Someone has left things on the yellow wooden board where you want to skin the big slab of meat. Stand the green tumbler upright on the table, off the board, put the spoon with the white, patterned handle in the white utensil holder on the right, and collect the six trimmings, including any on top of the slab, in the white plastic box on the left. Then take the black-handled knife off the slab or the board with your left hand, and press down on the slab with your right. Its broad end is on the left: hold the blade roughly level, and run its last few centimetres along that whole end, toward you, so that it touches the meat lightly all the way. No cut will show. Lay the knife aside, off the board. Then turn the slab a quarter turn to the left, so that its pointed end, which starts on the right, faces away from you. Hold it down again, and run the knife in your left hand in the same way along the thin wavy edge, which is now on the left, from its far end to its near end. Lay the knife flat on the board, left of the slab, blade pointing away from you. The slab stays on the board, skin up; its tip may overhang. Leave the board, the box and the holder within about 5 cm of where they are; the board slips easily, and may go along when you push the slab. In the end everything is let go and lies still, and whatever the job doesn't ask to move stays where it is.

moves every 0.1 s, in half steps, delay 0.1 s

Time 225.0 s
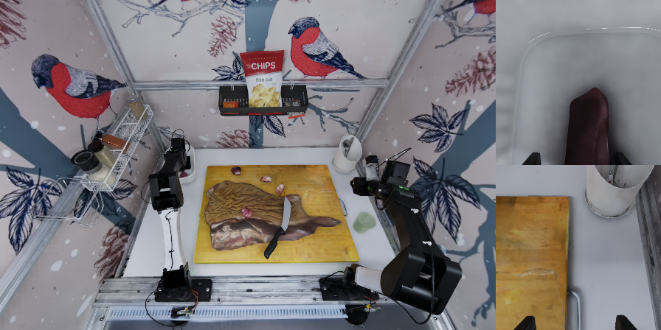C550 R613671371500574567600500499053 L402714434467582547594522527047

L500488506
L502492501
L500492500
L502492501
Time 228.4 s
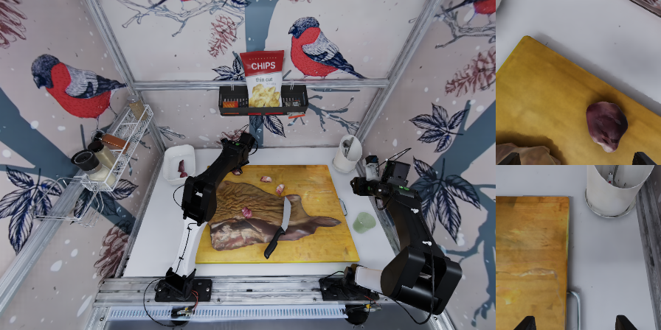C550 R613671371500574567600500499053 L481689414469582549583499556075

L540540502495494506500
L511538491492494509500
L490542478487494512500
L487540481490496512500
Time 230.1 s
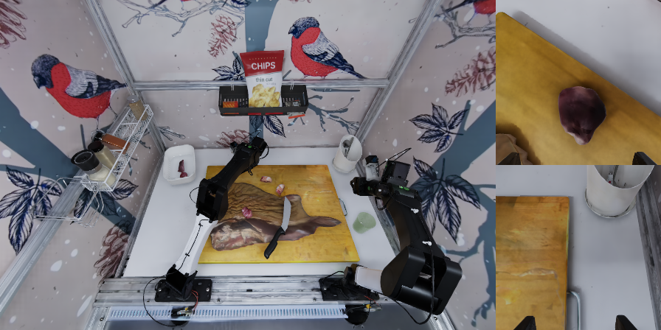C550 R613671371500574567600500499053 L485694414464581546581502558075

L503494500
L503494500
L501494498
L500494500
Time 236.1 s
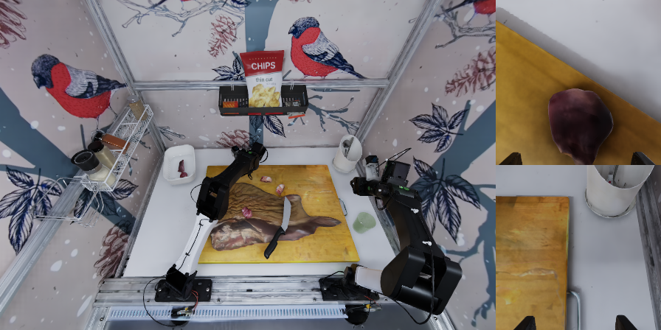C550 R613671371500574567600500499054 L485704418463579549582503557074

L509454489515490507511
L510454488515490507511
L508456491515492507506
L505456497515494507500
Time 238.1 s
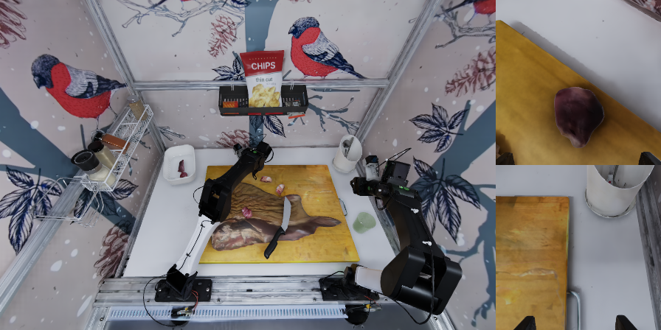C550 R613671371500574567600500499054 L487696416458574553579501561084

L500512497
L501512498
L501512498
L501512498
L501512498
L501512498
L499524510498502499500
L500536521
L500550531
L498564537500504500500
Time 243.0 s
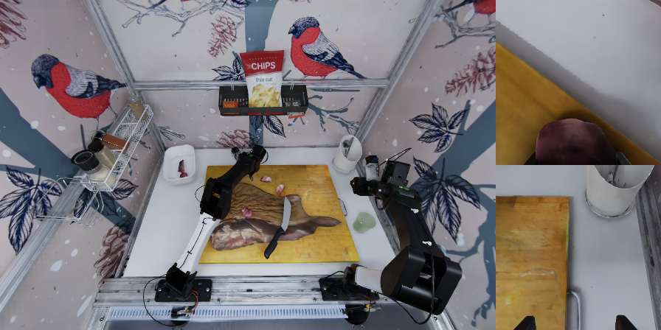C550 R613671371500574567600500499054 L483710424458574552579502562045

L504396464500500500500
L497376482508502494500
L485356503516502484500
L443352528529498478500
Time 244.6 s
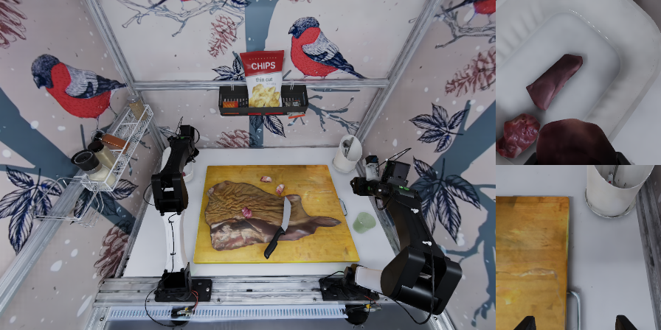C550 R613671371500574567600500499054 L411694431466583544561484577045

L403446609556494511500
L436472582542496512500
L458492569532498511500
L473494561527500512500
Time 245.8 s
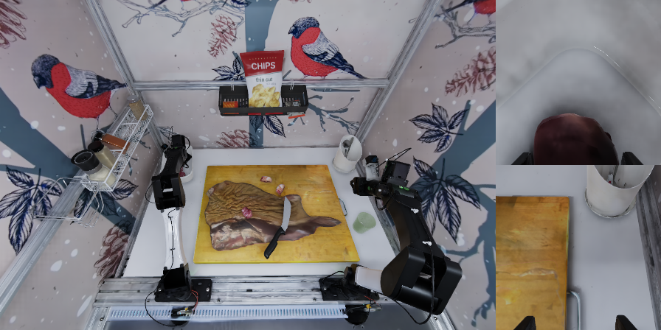C550 R613671371500574567600500499054 L400714439465581547558480579059

L483460533519500511500
L483458533519500511500
L483458533519500511500
L483458533521500510500
L484460531519500508500
L485462527518498507500
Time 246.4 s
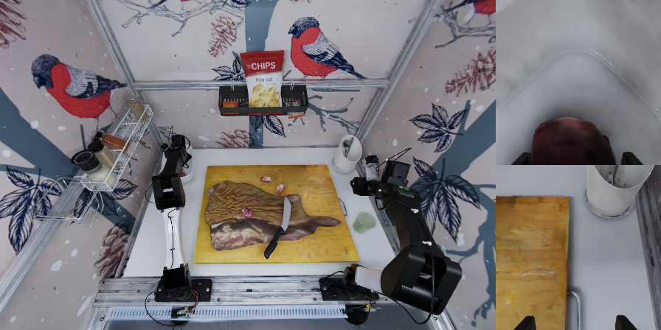C550 R613671371500574567600500499054 L399714440464580548559479578059

L486462522515498507500
L489468517512498505500
L493472512507498504500
L496478507
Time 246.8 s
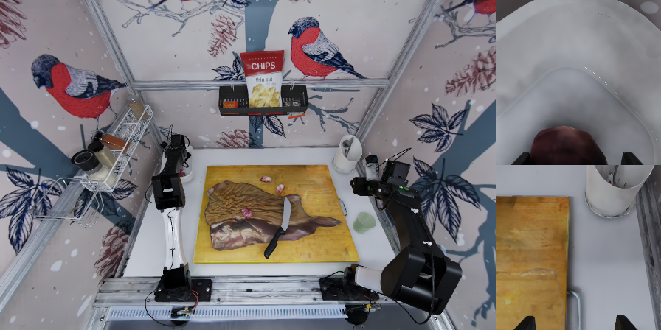C550 R613671371500574567600500499054 L398711442462576552559477577059

L499480504
L502488501
L502492501
L503492500
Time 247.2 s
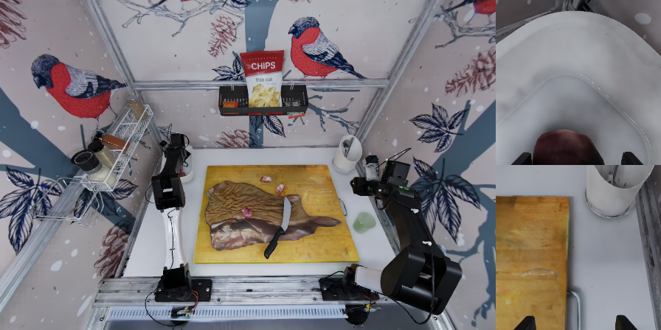C550 R613671371500574567600500499054 L397710443461575553559476577059

L501494498
L501502496
L502504494
L502502494
L503502497
L503502497
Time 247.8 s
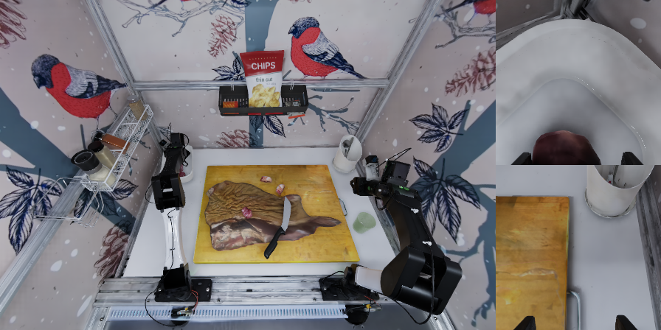C550 R613671371500574567600500499054 L397709443461575553559476577059

hold
hold
hold
hold
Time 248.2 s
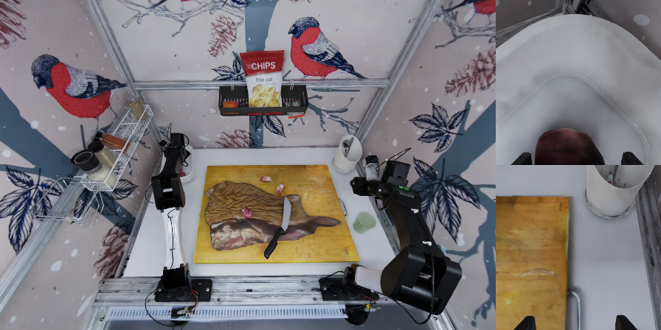C550 R613671371500574567600500499054 L397709443461575553559477577059

L505486488496500499500
L508474475491500498500
L513438466491500498500
L517398464
L528366473503504500500
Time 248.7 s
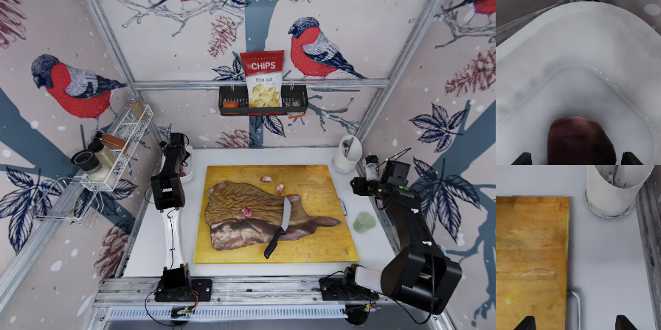C550 R613671371500574567600500499054 L398706439462579548559480578059

L534354484509508502500
L553382490509530505500
L576418488504552508500
L606468464489572509500
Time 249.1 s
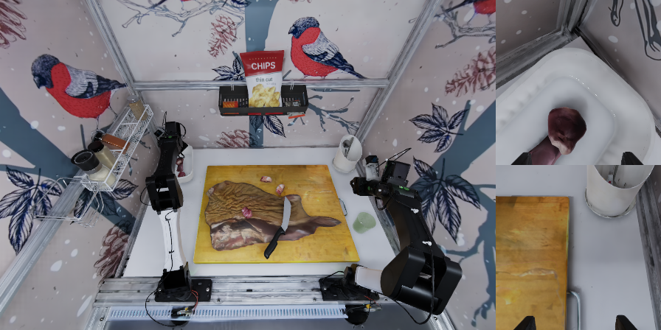C550 R613671371500574567600500499054 L403686435464576554565479573059

L625494454487584510500
L641512441482590509507
L650510440482592509507
L652502450491594508506
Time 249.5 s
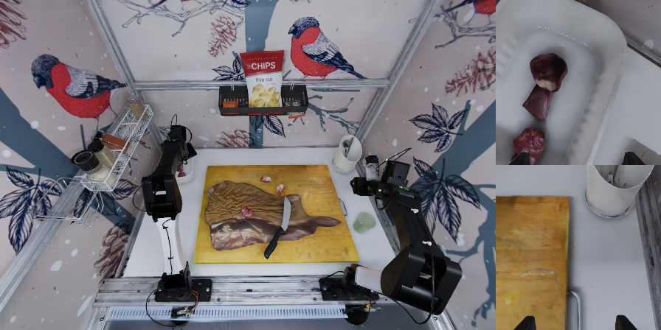C550 R613671371500574567600500499054 L419687425480582554587489549064

L651498454495594506500
L643500458500594503500
L636502463504594501500
L634506459503594500500
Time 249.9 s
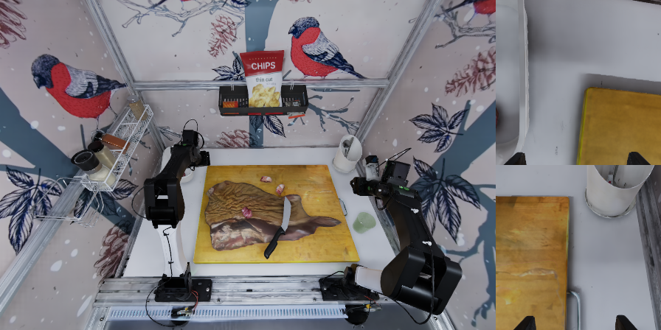C550 R613671371500574567600500499054 L440689417501585552600494508068

L635508454503596500500
L641508454501596498505
L642510447498596496505
L639510450498596496505
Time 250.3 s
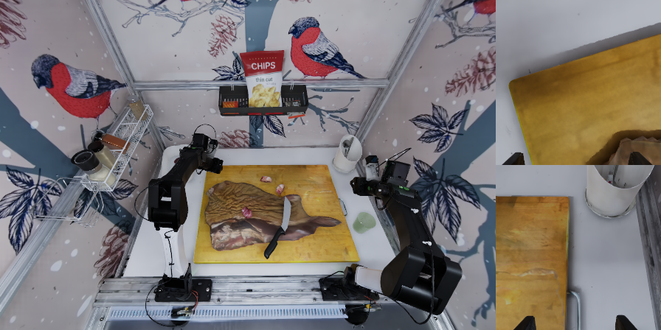C550 R613671371500574567600500499054 L462691410524586545591496459072

L638510454500596494500
L642512468503594490500
L648526470503594487500
L649540466503592484500
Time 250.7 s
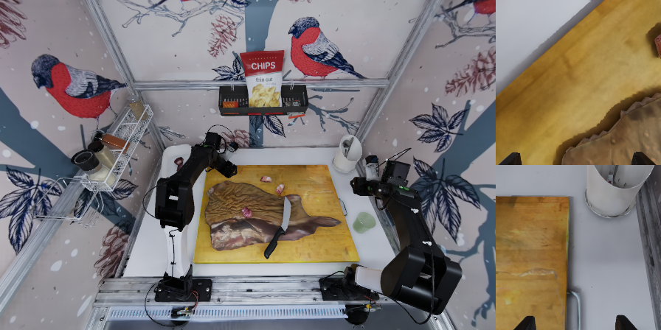C550 R613671371500574567600500499054 L480688406540584536569498428074

L649540463503592481500
L636536466501584480500
L625532472501576480500
L601528486500558484500
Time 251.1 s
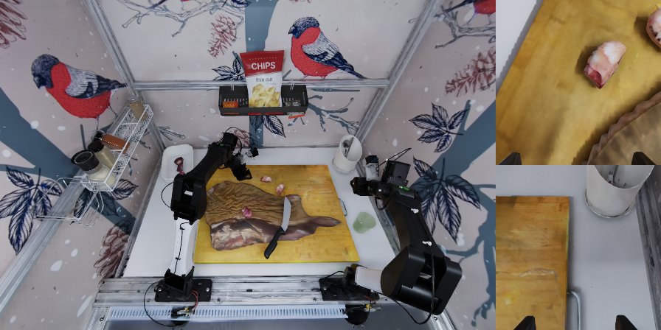C550 R613671371500574567600500499054 L503692404557580518530501404074

L582526499500542487500
L552524494498526490500
L531524485492516491500
L518524476488512493500
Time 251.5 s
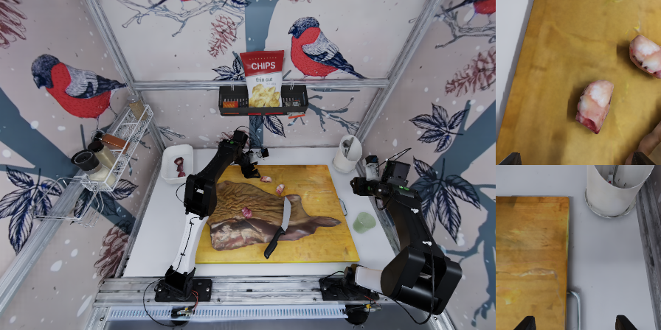C550 R613671371500574567600500499054 L512693407561578514516505401074

L517522480488510493500
L515522482490508494500
L517522483490508494500
L514522486490506494500
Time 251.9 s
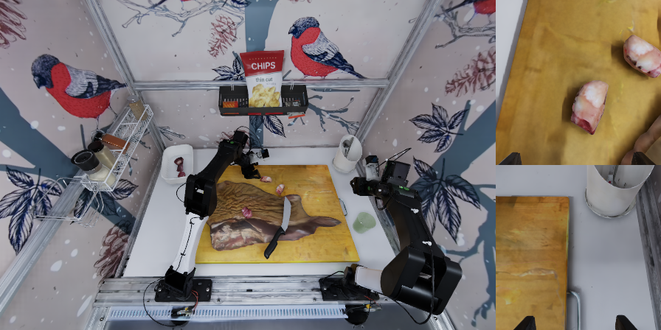C550 R613671371500574567600500499054 L512693406562578511514504401074

L510518488493504496500
L508508494
L505496497
L501496498
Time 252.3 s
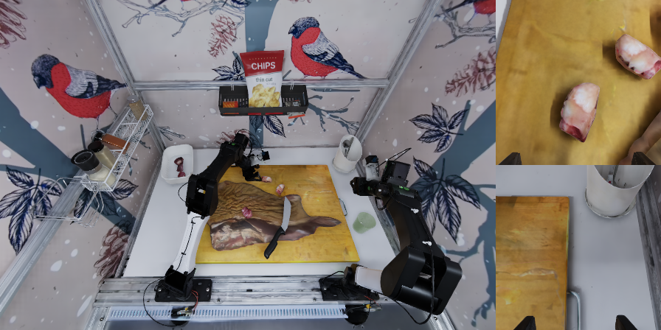C550 R613671371500574567600500499054 L514696404563577507512499401074

hold
L499496502
L497496503
L497494503
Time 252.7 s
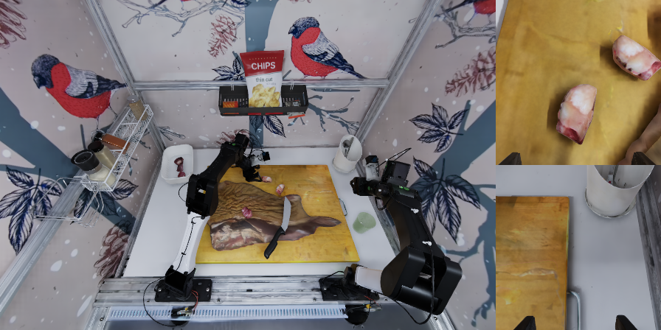C550 R613671371500574567600500499054 L514696404563577507512499401074

L497494503
L497494503
L499490504
L499490504
L499490504
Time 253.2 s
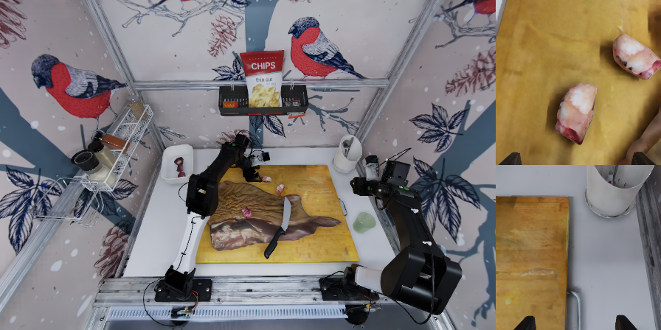C550 R613671371500574567600500499054 L514697404563577507512499401074

L497490503
L505502497501508498500
L514514493501514498500
L524526499503518497500
L533544504500520497500
L539570504496514499500
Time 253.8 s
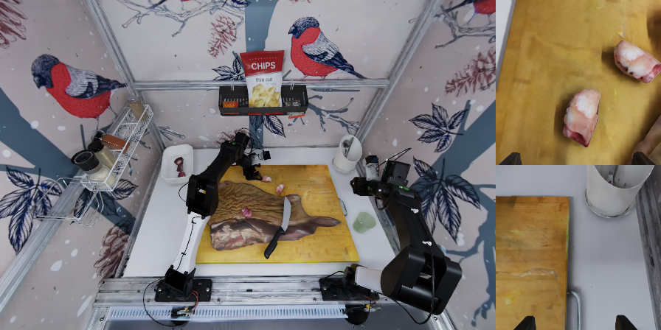C550 R613671371500574567600500499054 L516694406565575509506506400074

L540590499492506501500
L533588489489502501500
L531580492492502501500
L523578491490500502500
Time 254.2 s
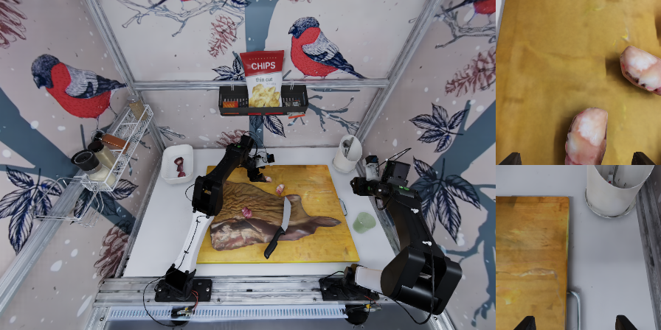C550 R613671371500574567600500499054 L521701406566575506503506400074

L517580489487500503500
L510574488486500504500
L506564490486500504500
L502552491489498504495
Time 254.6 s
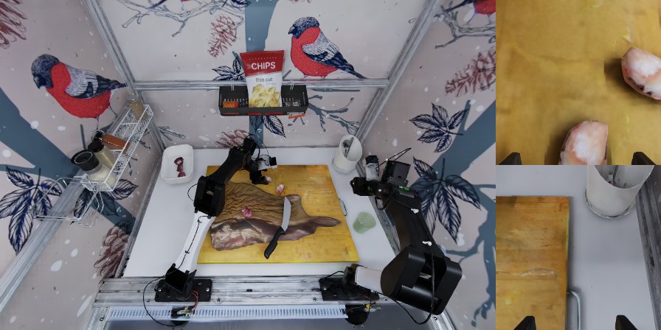C550 R613671371500574567600500499054 L523705405566575505502505400074

L502540491490498502495
L502534494490498502490
L502534491490500502490
L504524493490500502490
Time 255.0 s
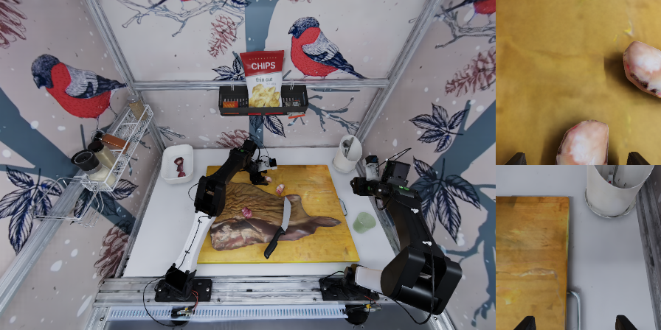C550 R613671371500574567600500499054 L523707405565575504502504400063

L502518491490500502490
L502520491490500502490
L500530487489500504490
L499536486488500505490
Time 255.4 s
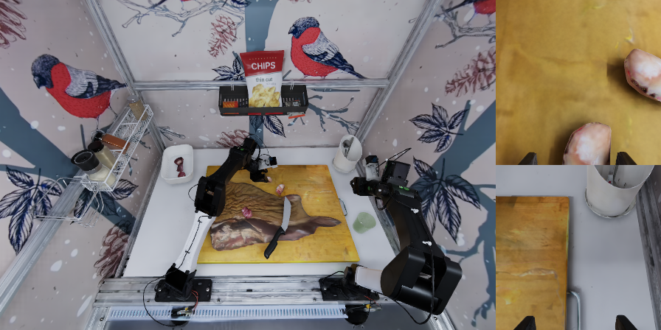C550 R613671371500574567600500499054 L523704406566575505502505400049

L500536487489500504490
L501534490489500504490
L501536490489500504490
L501534490490500502490
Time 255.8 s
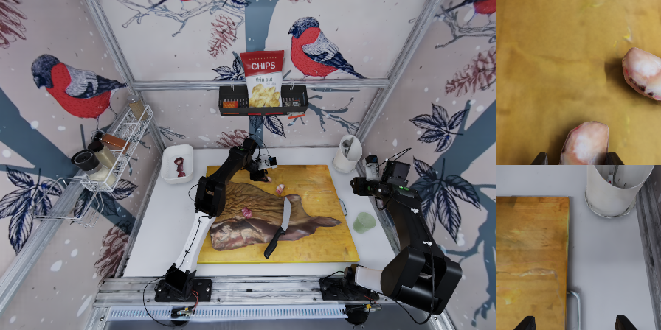C550 R613671371500574567600500499054 L523705405566575504502503400034

L501532493493498502490
L501530496495498503490
L500528497496498505490
L500528497496500505490
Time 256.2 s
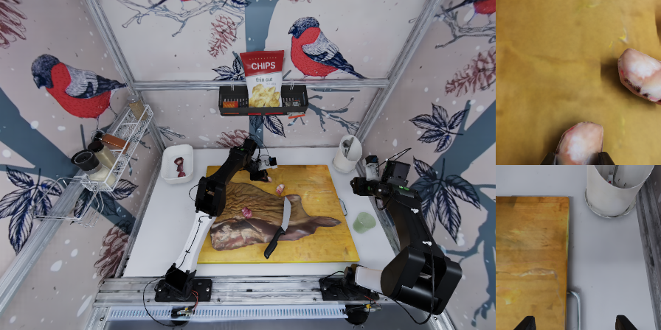C550 R613671371500574567600500499054 L523705405566575502502501400025

L498528499498500506490
L500530497498498506490
L498534496498498506490
L498536496496500507492
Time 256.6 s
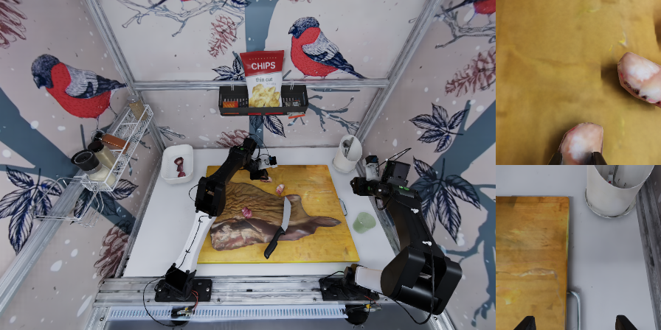C550 R613671371500574567600500499054 L524704405568574503502502400015

L497538495498500509493
L495540493497500510495
L495540493497500510495
L494540492497500510500
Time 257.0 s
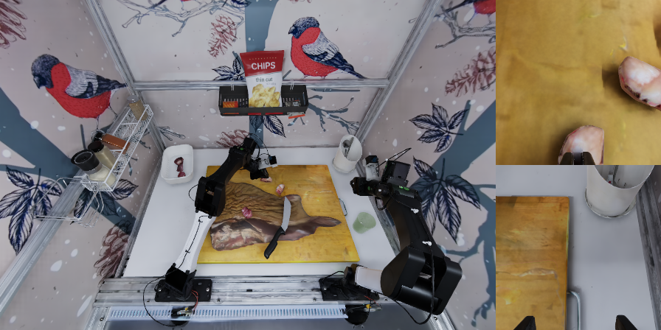C550 R613671371500574567600500499054 L524703405568573503502502400000

L494542492495498512500
L494540492494498510500
L494538492494500510500
L494538492495500509500
L493520496497492513509
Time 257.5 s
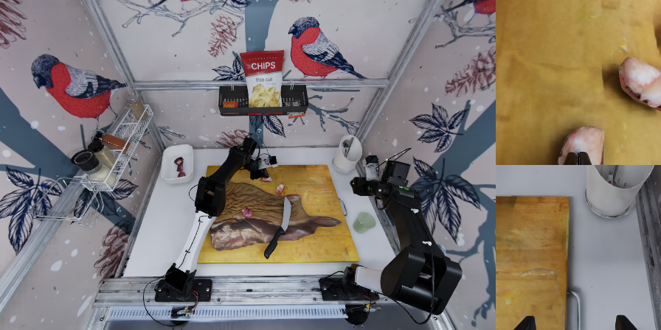C550 R613671371500574567600500499054 L524703405568573503502502400000

L493500499500484516509
L491502498499476520540
L491502495498472524535
L491506489495478519540
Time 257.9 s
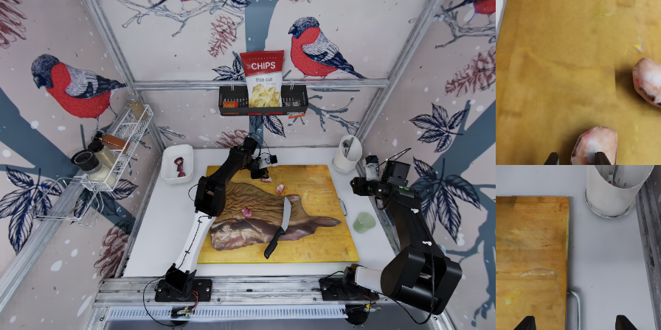C550 R613671371500574567600500499054 L524703409565575512510507401040

L492510478490486515528
L493518471487494512517
L497520469487498510500
L495500491
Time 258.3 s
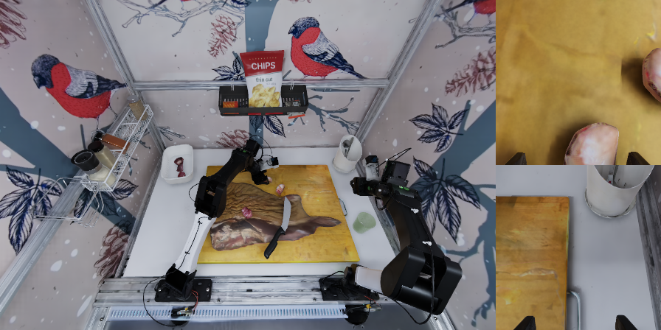C550 R613671371500574567600500499054 L524707406559580511514503401067

L490494502
L489494504500496500500
L491492508
L488498508500496500500
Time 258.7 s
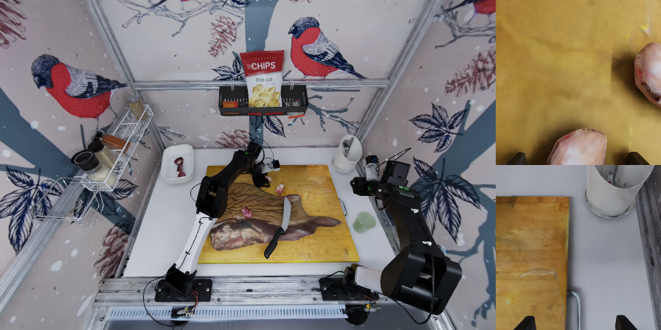C550 R613671371500574567600500499054 L524710404558581509514501401067

L486504507
L488504505
L488504505
L486504504
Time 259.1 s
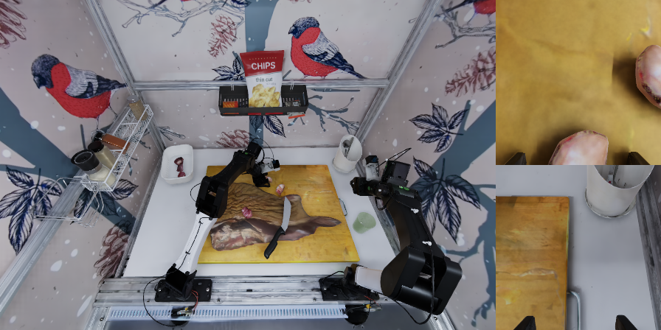C550 R613671371500574567600500499054 L525710404559580509514501401067

L485504503
L485504503499496504500
L485504503498496506500
L482504503498496506500
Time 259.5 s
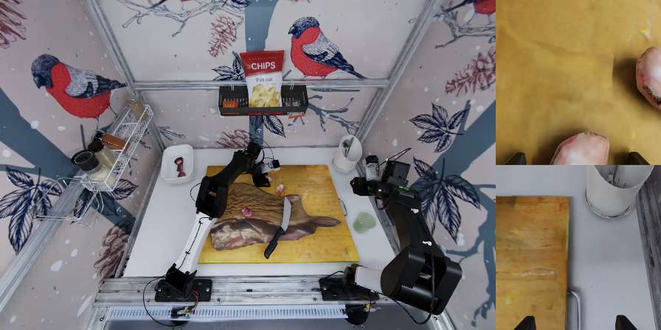C550 R613671371500574567600500499054 L525710404559580509514501401067

L485504503498496506500
L487502500
L488502498
L488502498
L490502499
L490502499
L492502501
L496502499
hold
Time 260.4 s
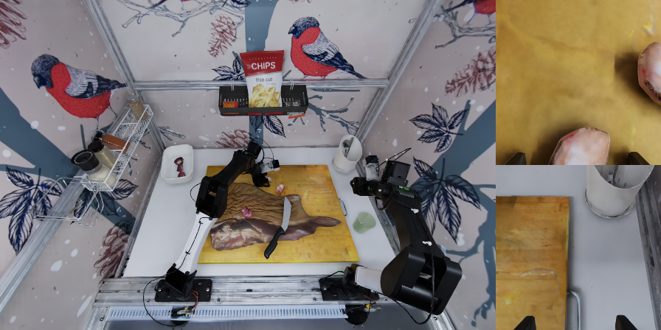C550 R613671371500574567600500499054 L524710404558581509514501401067

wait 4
L497500500500500500495
L497500500500500500495
L497500500500500500490
L501500498500502500490
L503500497500502500490
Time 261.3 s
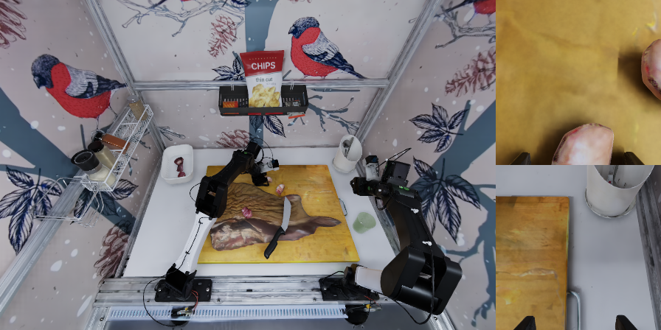C550 R613671371500574567600500499054 L523710405557581510515501401056

L507500495500502500490
L507496495500502500490
L508494494498502499490
L505480491500504497490
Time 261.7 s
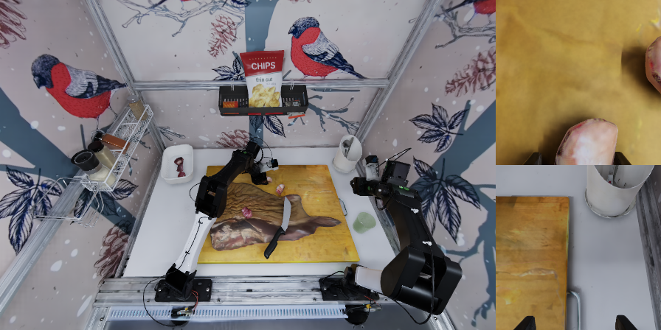C550 R613671371500574567600500499054 L522710405557582510516501401044

L499468489500504497490
L492448485500504497490
L485430480500504497490
L481414476501504496490
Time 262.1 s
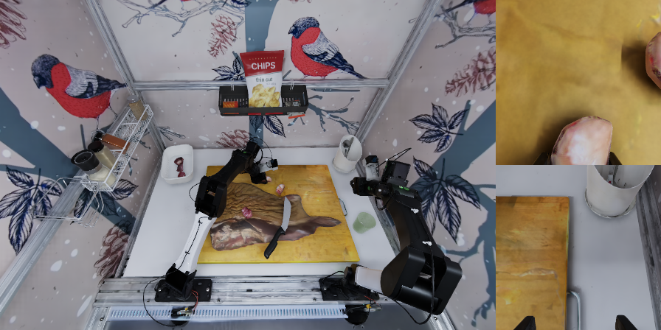C550 R613671371500574567600500499054 L521710404555583509516499401035

L486400483505504494490
L501400493512504489495
L515404507517506486495
L524406515523508482495
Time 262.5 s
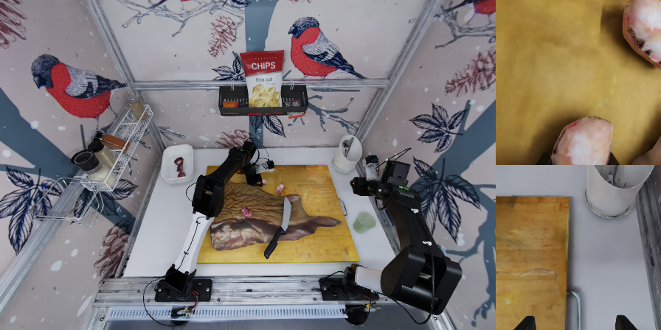C550 R613671371500574567600500499054 L515709399550586502518492402033

L527412518523508482505
L529410522524508481500
L530410523525506479500
L530414523524506481500
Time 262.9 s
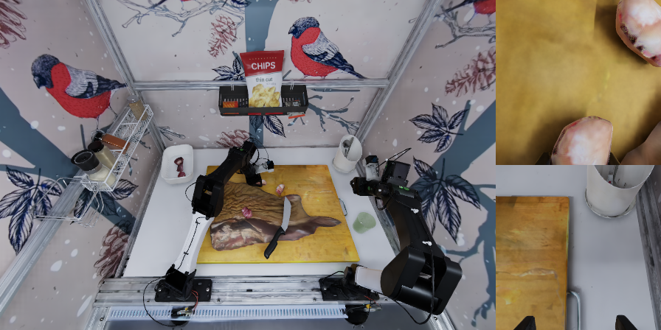C550 R613671371500574567600500499054 L515707399550586502518492402033

L529426519520506483500
L522458511513504488500
L513492503504504493500
L505514497
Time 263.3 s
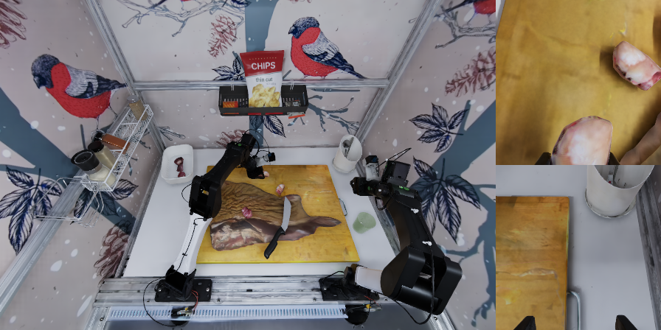C550 R613671371500574567600500499054 L518695403557581511516502401033

L500520494
L500522494
L497522495495498503500
L498520496
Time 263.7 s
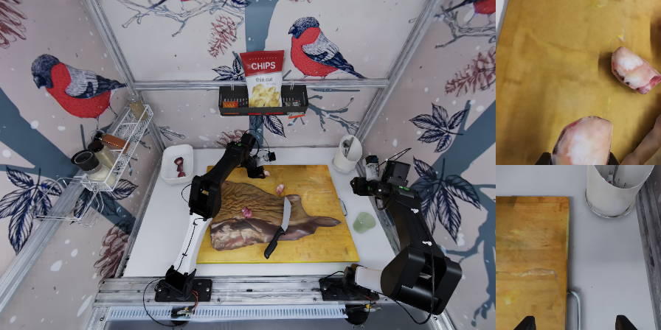C550 R613671371500574567600500499054 L518695402558581510515502401033

L498514499
L499508502
L497508503
L497508503
L499508502
L499508502
L499506502
L497506503
L497506503
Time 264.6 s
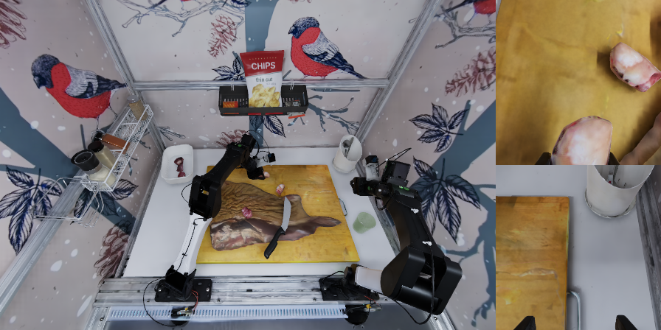C550 R613671371500574567600500499054 L518697402557581509515500401033

hold
hold
L499494502
L499494502
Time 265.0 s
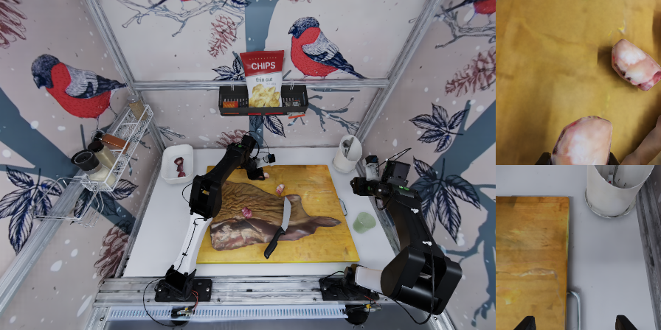C550 R613671371500574567600500499054 L518698402557582509516500401033

L500494500
L500494500
L500494500
L500494500
L500496500
L479494509499486502500
L457492516495472506500
L421490517491456511500
L385476518488442514500
